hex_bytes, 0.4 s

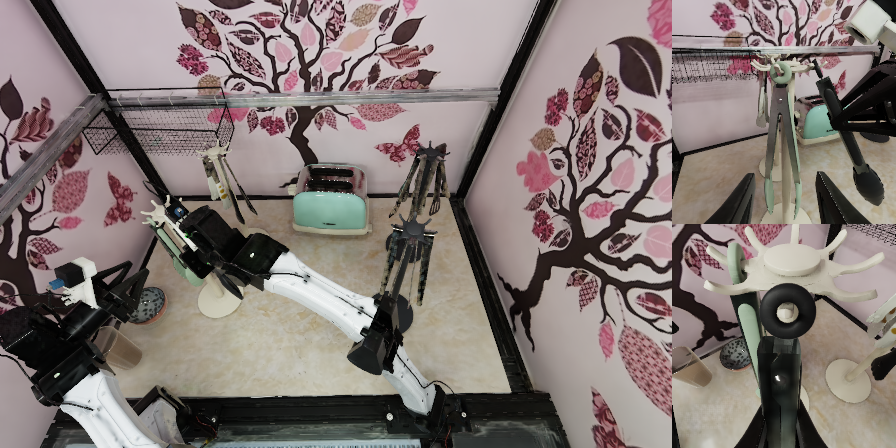R -321 543 390, -73 48 49, 56 0 83, 18. L -427 543 327, 41 1 91, 91 1 -41, 45. Camera 883, -1 77 64, 100 2 0

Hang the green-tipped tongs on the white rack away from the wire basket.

8318158A0721A1285DFFF800800800800800800834
